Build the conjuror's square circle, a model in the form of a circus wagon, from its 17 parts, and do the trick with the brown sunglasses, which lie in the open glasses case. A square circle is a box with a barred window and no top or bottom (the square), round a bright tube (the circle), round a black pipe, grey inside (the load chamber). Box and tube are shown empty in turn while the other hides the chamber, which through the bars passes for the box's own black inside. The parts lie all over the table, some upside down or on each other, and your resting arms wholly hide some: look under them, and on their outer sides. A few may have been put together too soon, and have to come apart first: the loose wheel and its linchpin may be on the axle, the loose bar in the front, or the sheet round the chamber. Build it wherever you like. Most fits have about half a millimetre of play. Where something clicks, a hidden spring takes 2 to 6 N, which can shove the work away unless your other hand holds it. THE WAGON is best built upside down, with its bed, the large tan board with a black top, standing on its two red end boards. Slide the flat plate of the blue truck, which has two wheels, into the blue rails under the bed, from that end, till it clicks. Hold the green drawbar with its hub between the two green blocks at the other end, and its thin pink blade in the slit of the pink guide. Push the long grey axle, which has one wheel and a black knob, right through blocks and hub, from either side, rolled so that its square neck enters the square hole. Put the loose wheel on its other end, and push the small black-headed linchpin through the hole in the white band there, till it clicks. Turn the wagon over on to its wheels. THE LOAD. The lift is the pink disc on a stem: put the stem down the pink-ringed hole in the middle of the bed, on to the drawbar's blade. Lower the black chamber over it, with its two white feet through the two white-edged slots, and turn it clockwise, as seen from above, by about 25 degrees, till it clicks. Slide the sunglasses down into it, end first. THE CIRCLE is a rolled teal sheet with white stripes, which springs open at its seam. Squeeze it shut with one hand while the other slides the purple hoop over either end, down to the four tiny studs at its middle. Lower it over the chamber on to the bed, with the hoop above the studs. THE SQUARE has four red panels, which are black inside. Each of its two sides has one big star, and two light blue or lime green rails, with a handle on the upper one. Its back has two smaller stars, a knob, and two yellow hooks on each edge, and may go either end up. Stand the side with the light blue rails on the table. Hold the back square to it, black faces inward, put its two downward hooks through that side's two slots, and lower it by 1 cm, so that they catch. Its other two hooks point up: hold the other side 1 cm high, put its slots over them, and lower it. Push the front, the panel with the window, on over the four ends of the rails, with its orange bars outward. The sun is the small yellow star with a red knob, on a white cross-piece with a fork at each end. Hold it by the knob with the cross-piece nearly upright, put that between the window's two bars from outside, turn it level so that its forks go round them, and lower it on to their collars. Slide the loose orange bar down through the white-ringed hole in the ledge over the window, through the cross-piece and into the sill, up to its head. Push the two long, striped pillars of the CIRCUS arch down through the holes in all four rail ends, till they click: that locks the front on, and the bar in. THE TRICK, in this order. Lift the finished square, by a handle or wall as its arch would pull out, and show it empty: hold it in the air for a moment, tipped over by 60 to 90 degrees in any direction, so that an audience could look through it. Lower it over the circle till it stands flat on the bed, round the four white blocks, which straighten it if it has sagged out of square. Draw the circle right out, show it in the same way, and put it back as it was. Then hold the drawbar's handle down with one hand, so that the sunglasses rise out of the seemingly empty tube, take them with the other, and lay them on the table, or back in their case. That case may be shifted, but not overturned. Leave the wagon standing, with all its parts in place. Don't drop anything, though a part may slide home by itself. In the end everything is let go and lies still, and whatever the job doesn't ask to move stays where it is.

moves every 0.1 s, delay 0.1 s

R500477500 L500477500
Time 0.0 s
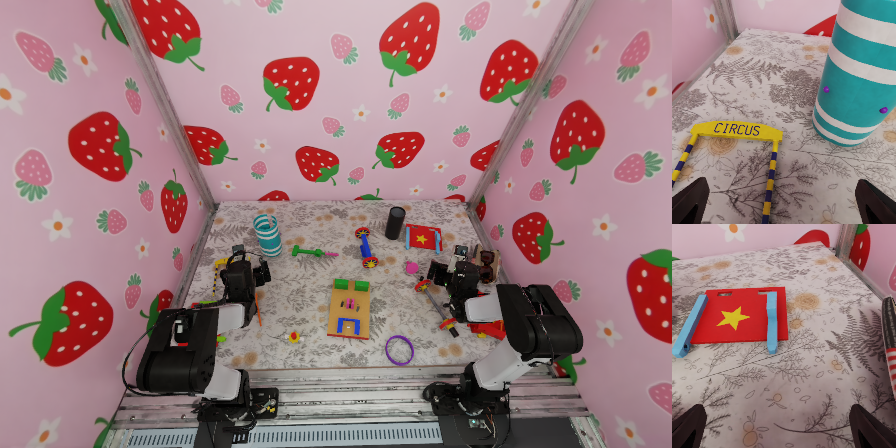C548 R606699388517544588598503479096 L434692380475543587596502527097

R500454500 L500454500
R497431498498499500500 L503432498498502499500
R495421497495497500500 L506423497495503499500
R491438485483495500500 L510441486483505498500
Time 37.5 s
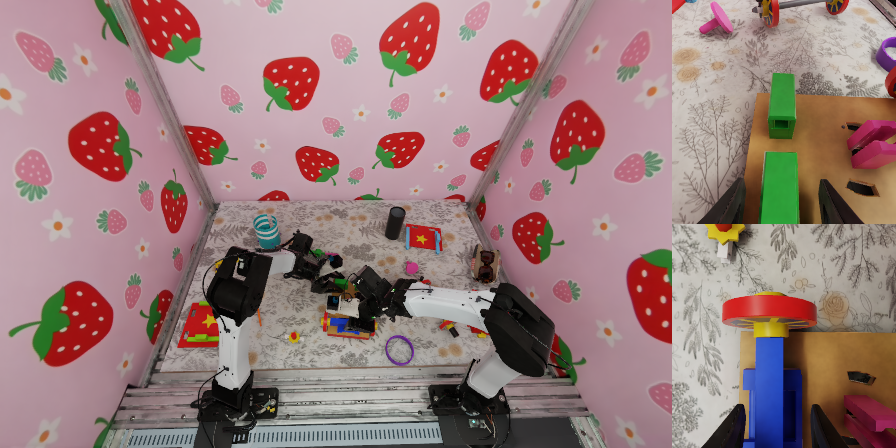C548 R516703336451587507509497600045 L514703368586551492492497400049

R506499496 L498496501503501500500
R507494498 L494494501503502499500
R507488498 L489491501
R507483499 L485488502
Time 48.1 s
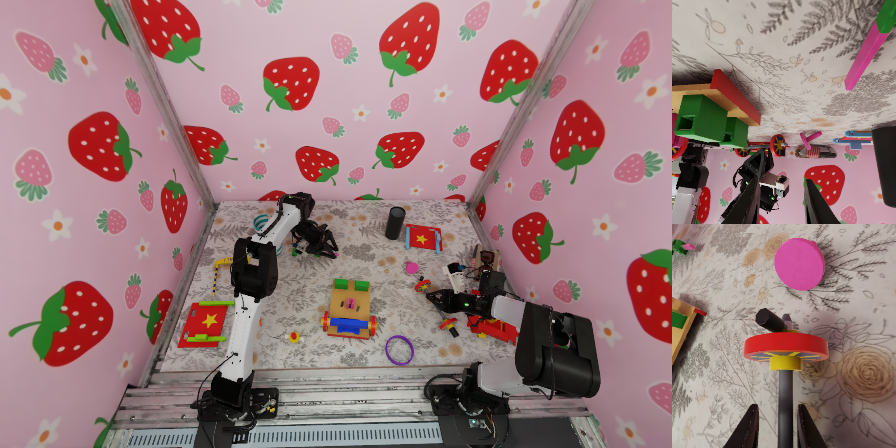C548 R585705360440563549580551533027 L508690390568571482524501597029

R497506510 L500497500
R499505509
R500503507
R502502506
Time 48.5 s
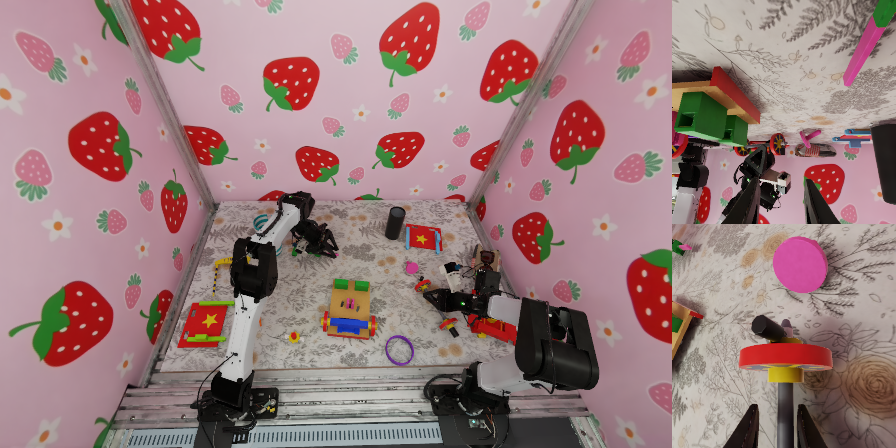C548 R584707362440563550580551533027 L508689390568571482524501597029

R501501504
R501502504
R501502503
R501502503
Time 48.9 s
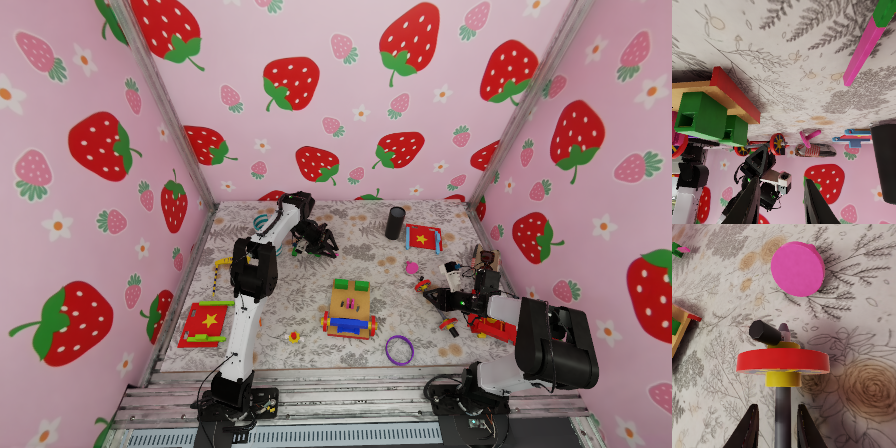C548 R584707362441563550580550533027 L508689390568571482524501597029

R501501502
hold
hold
hold
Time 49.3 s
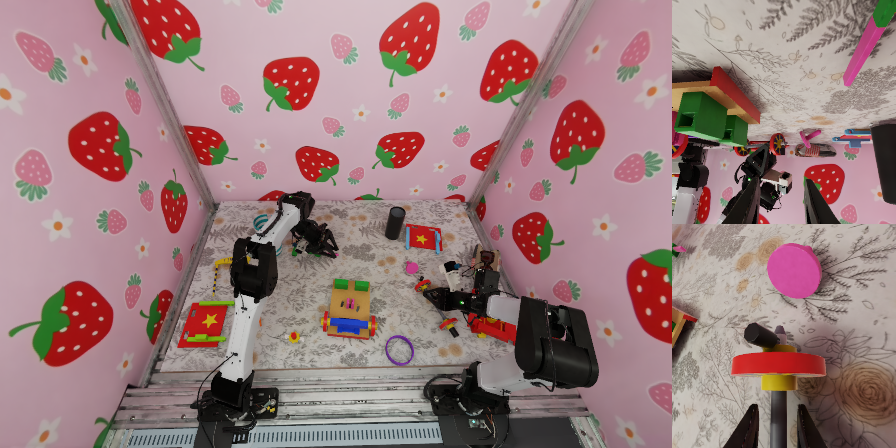C548 R584707363442563551581548533027 L508689390568571482524501597029

hold
R500500500500499500474
R500500500500499500474
R499499500500500500491
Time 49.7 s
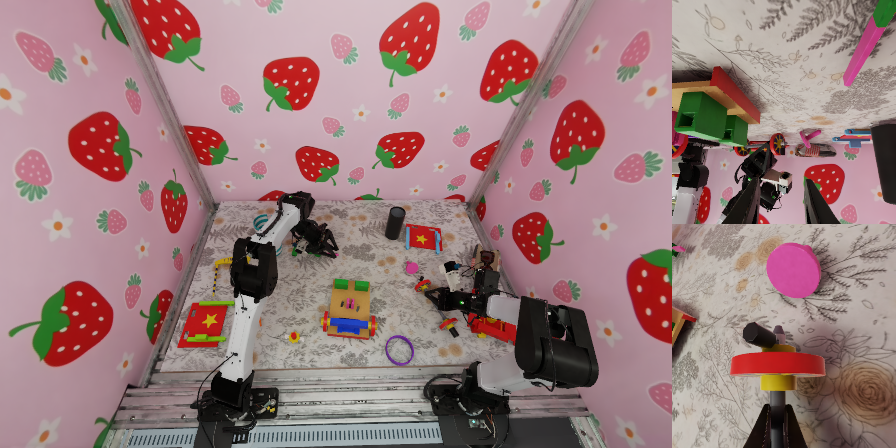C548 R584707363442563551581549532010 L508689390568571482524501597029

R500499500500500500492
R500499500500499500491
hold
R500495500
R501491500500500500491
R501482500
R501473500
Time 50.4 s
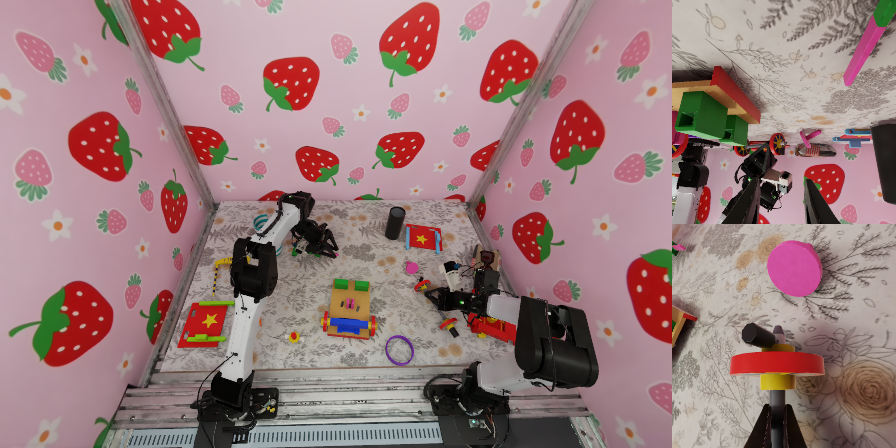C548 R584707362441564550581549532010 L508689390568571482524501597029

R501466503
R501463504
R501474502
R500484500
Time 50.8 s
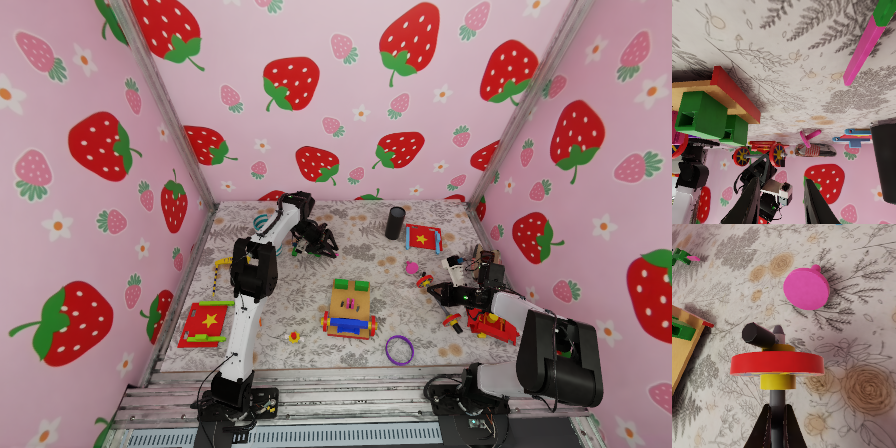C548 R584699363442564551581549532010 L508689390568571482524501597029

R500492500
R500493502
R501491504503500499491
R501491505504500499491
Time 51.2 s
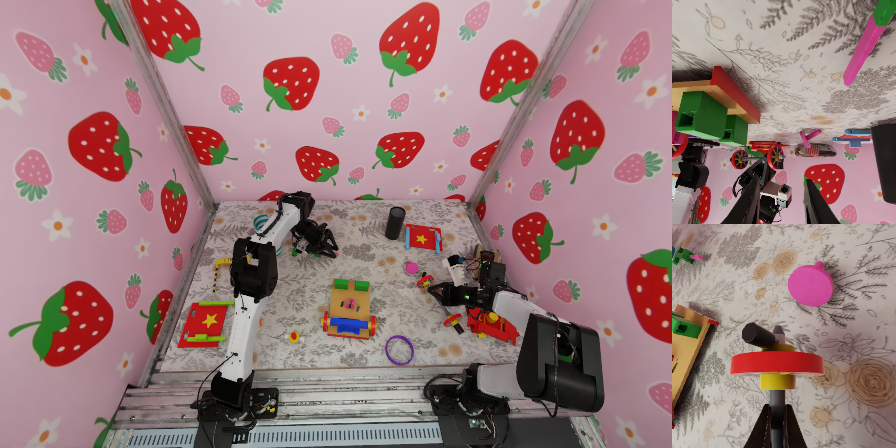C548 R584698362441565549581550531010 L508689390568571482524501597029

R501491505504500499491
R501492505503500500491
R500495503
R500498502
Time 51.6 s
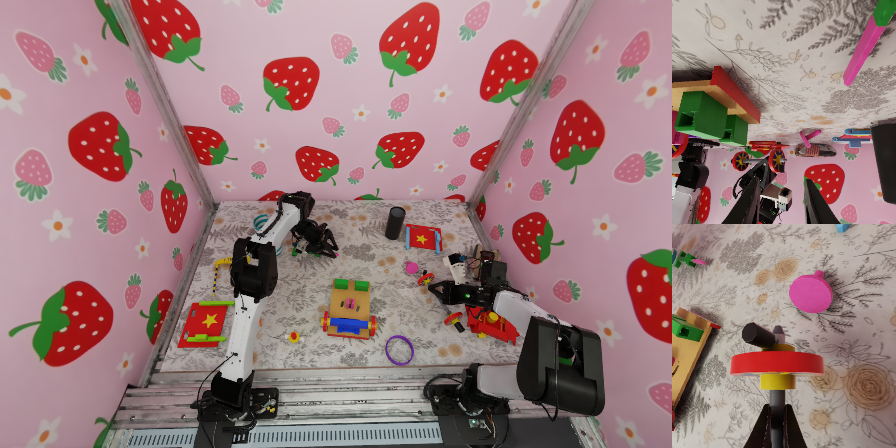C548 R585696363442564550581548532010 L508689390568571482524501597029

hold
hold
R485502505500493500491
R471504511500487500491
R470505512500486500491
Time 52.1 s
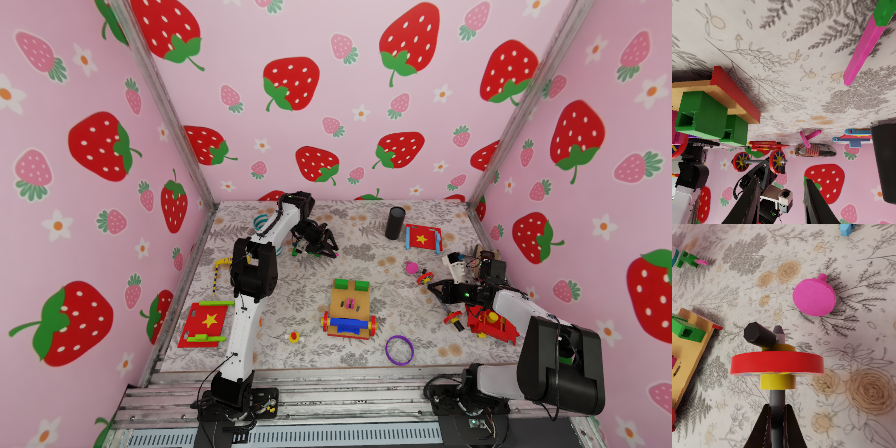C548 R582696363440564548580548535010 L508689390568571482524501597029

R469506514500485500491
R468506515501484500491
R469505514501484500491
R466506513501483501491
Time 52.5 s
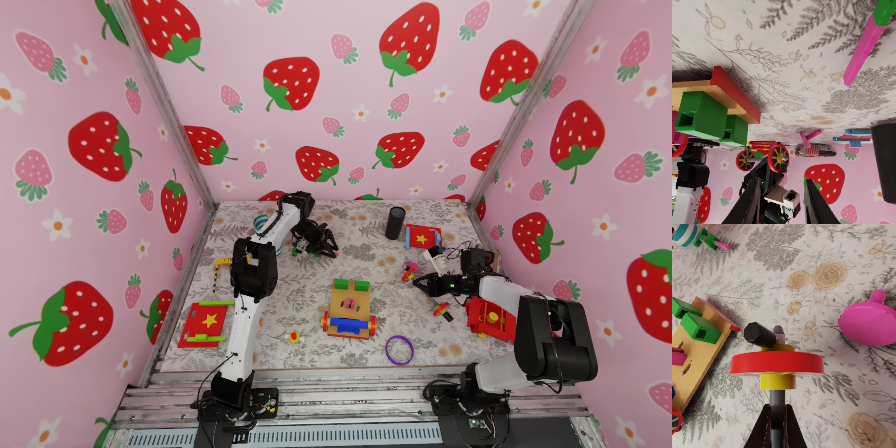C548 R571697368433565537574548547010 L508689390568571482525501597029

R464506512501482501491
R467506509500483502491
R465508508499482502491
R464509507498481502491
